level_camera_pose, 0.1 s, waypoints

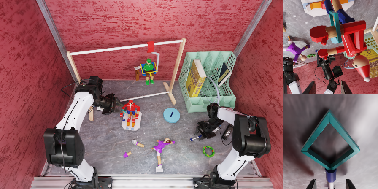R 366 868 381, -28 95 -11, 36 0 -93, 35. L -100 671 449, 70 70 14, 8 -28 96, 34. Camera 890, 1 77 63, 100 -2 0
R592717345472595489536500407035 L475668362570570514508472596034

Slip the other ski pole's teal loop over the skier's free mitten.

R590718345471595488537499407035 L475668362570570514508473596034
